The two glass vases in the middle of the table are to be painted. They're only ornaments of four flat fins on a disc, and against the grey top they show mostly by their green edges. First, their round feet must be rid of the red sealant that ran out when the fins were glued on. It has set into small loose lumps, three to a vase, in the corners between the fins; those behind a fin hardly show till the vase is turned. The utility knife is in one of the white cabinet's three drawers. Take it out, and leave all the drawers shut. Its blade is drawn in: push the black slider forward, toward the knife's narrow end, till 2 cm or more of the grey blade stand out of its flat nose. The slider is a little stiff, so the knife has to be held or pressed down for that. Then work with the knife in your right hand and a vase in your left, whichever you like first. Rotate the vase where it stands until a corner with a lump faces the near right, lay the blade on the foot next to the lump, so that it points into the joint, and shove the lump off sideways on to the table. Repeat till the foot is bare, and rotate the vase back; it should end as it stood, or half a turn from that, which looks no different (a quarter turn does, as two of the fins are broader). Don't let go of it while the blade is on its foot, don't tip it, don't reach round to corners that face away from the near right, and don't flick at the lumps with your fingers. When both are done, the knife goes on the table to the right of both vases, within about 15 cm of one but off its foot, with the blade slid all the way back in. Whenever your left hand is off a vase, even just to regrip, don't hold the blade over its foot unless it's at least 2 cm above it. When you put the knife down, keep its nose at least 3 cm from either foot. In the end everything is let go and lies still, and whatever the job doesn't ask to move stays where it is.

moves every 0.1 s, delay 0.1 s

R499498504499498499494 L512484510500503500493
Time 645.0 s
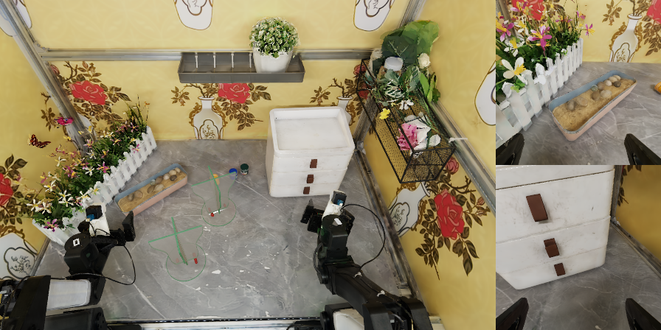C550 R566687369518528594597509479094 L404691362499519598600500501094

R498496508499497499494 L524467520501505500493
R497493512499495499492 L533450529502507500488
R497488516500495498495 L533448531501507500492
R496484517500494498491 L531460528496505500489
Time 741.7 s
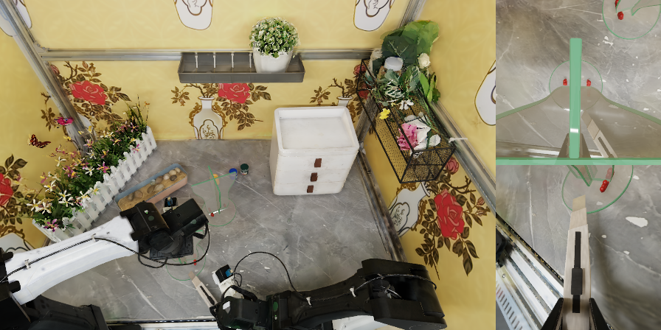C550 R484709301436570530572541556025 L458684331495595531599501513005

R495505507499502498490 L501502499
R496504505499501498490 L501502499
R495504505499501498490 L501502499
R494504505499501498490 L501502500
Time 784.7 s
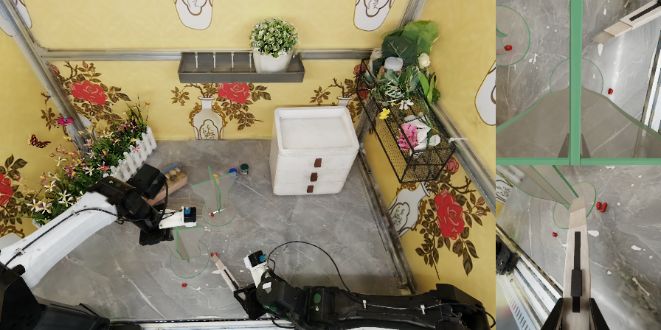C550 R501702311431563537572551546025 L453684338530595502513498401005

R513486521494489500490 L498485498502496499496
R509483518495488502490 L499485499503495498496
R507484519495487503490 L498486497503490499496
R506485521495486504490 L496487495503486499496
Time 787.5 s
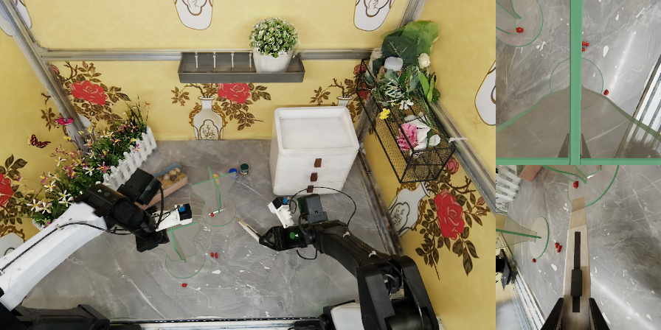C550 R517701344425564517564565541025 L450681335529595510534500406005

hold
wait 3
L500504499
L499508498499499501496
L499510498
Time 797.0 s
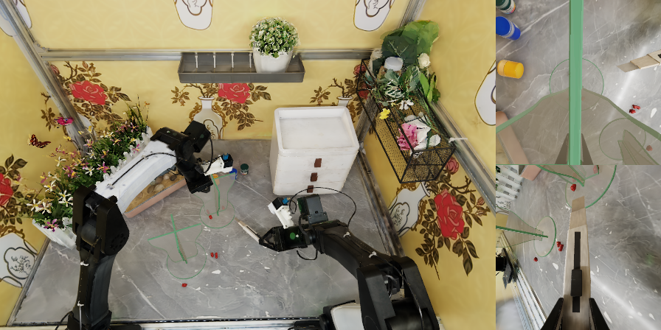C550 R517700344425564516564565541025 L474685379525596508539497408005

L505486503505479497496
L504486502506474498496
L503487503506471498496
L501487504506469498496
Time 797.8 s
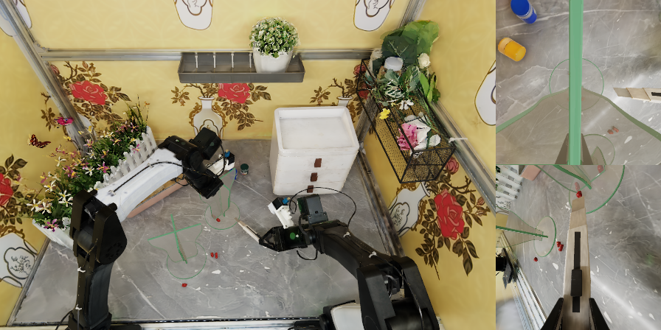C550 R517700344425564516564565541025 L479685376521596517573497431005

L493488506505466501496
L492489506505466501496
L492489506505466501496
L493489507505466502496
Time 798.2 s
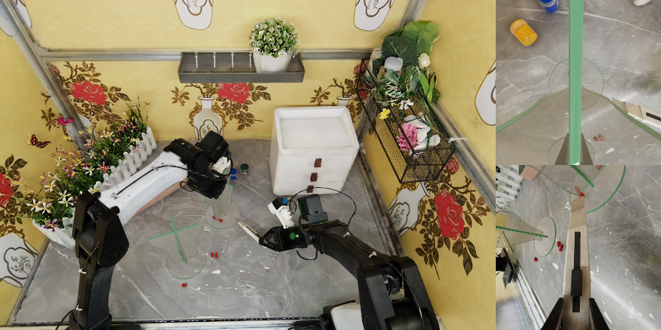C550 R517700344425564516564565541025 L480685375514597522589497454005

L495489507506466502496
L496490509506468502496
L497490510506471501496
L495490511506479501496
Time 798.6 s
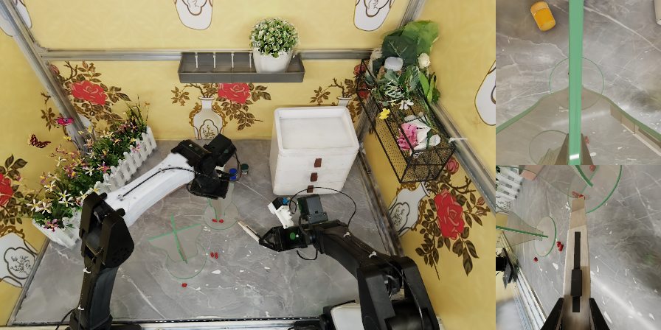C550 R517700344425564516564565541025 L480685374506597524598499480005

L492490511507486501496
L491490510507491502496
L492490510507494502496
L493490510507495502496
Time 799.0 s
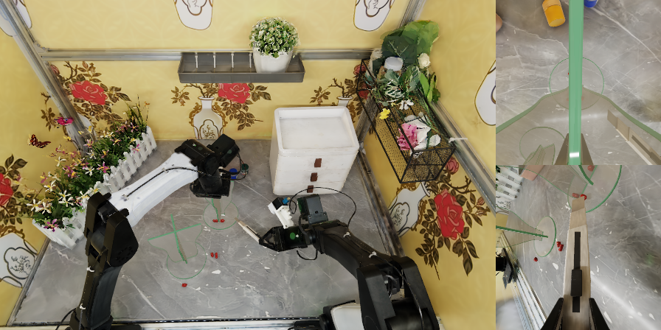C550 R517700344425564516564565541025 L480685374503597524600499492005

L493490510507496502496
L495490510506497501496
L497491509506498500496
L500491507505499499496
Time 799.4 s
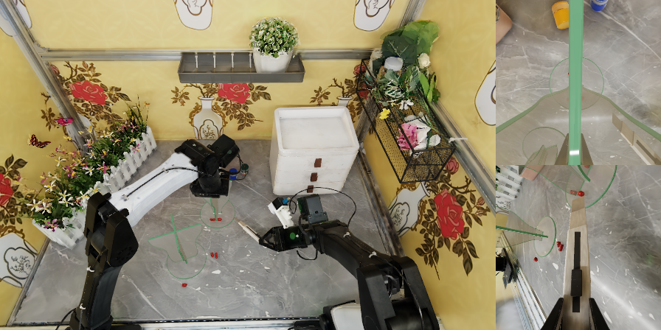C550 R517700344425564516564565541025 L479685375500597526600502494005

L502492505504500498496
L503492504503500498496
L502493503502500498496
L502493501
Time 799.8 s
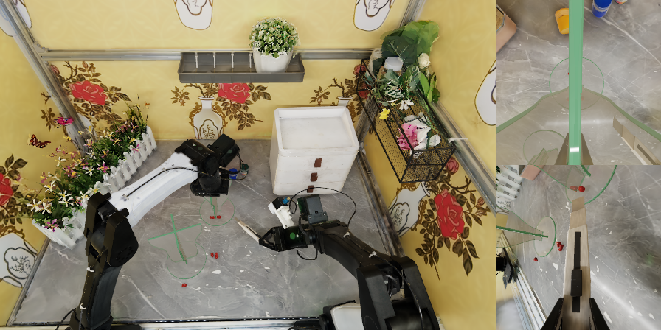C550 R517700344425564516564565541025 L479684376499596528600503495005

L502493501
L502493501
L501494501
L501495500
L500497499
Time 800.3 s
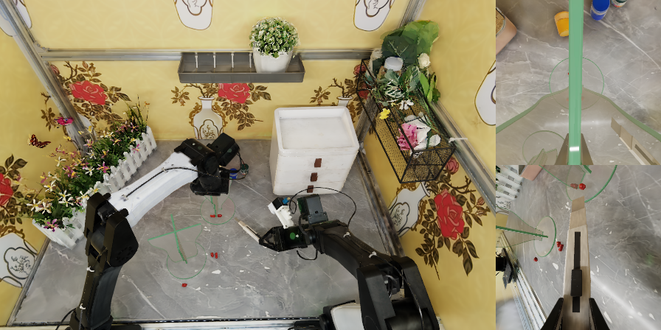C550 R517700344425564516564565541025 L479683377500596529600502495005

L500497499
L500497500
L500497499
L500498499
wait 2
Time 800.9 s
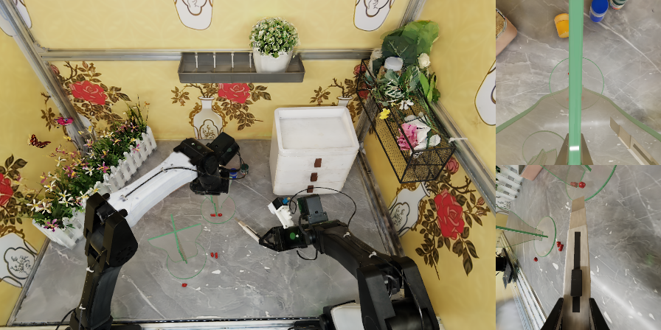C550 R517700344425564516564565541025 L479682377500595530600501495005

L499502499
L499502499
L500502499
R496502504498499500490 L500506499
R493503507497498500490 L499509498
R491504510497497500490 L499511498
R492500510 L499510499
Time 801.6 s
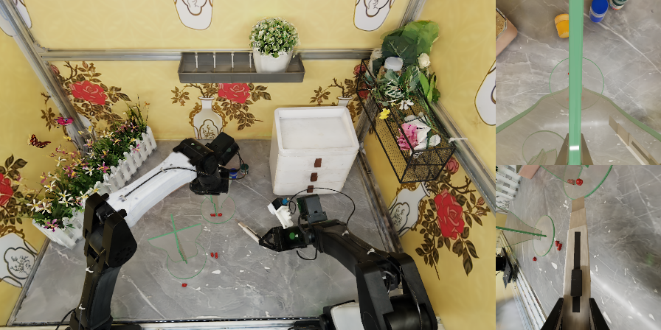C550 R516702344425565514564566540025 L479683377500595530600501495005

R491497510500498500490 L501508500
R491497510500498500490 L501507501
R490499511499497500490 L501508501
R491500511 L501508501
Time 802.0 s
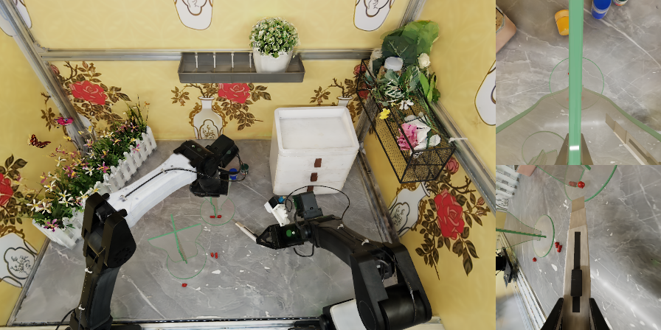C550 R514702346425565512563566540025 L479684376500596529600502495005

R492500510 L501507501
R493499508 L501506501
R495498507 L500506500
R496497508 L500505500
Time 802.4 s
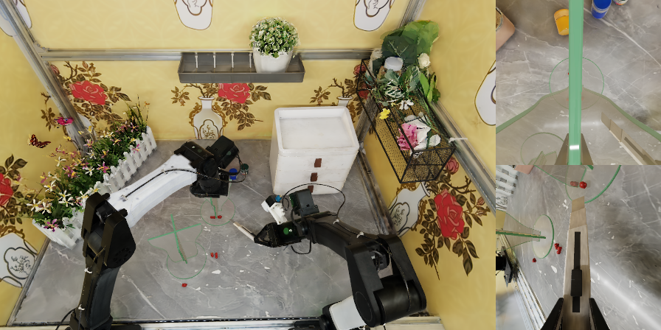C550 R513703347425566509563566540025 L479685376500596530600502495005

R496497508 L500504500
R496497508 L500504500
R496497508 L501504500
R497497506 L501504500
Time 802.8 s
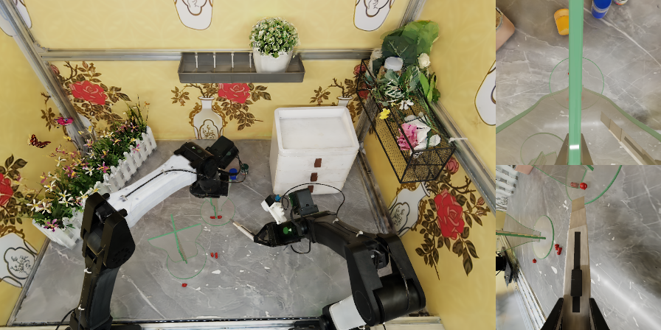C550 R513703347425565509563567540025 L479685376500595530600501495005

R498498504 L501504500
R499500501 L501504500
L501504500
L501504500
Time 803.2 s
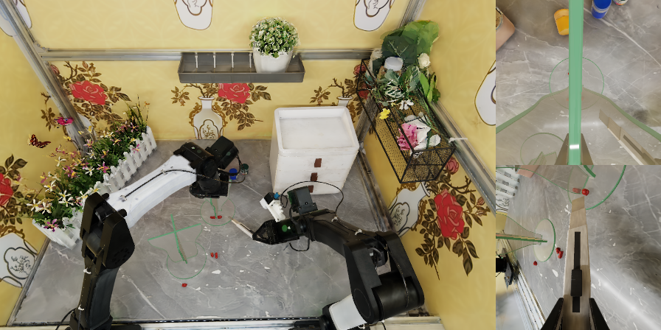C550 R512702349425565510563566541025 L479685376500595530600501495005

L500504501
L500503500
L500503500
L501503500
L501503500
L501503500
L501503500
L500503501
L500503501
L500503500
L501503500
L501503500
L500503500
L500503500
R497504507498499500490 L500503500
R494507514497498499490 L500503500
R491508519496498499490 L500503500
R491505518498498500490 L500503500
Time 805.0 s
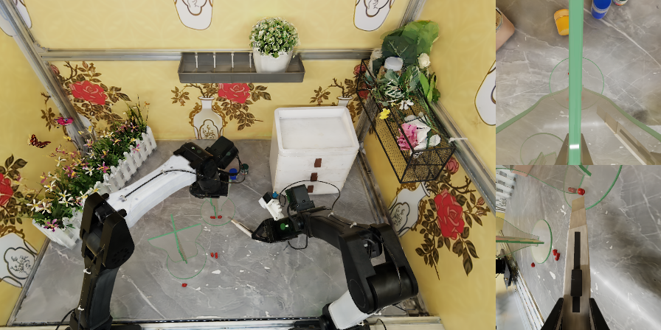C550 R511705351425566508563567539025 L479685376500595530600501495005

R493503512499498500490 L501502500
R494503508499498500490 L501502500
R493502507 L500502500
R493502507499497500490 L500502500
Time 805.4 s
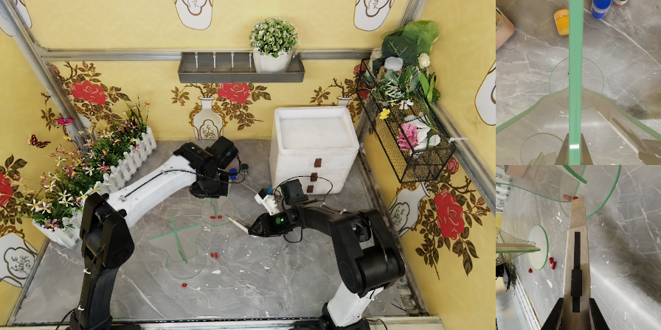C550 R509707355426567505563567538025 L479685376500595530600501495005

R495500505 L500502500
R495501504 L501502500
R495501502 L500502500
R494503502499497500490 L500502500
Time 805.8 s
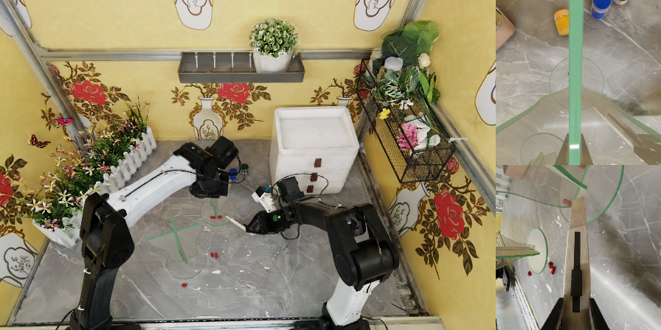C550 R507708357426567504563567539025 L479685376500595530600501495005

R495501503 L500502500
R497499503 L501502500
R499498500 L500502500
hold
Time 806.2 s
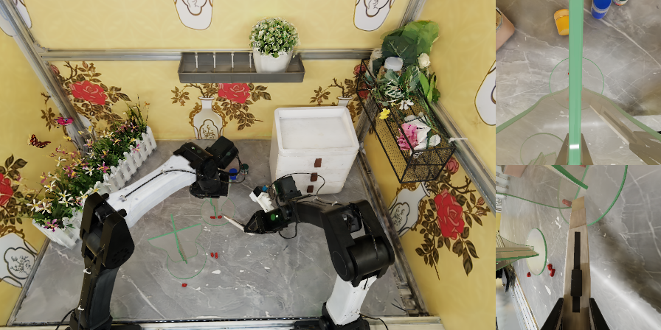C550 R505709358426567503562568539025 L479685376500595530600501495005

hold
hold
hold
hold
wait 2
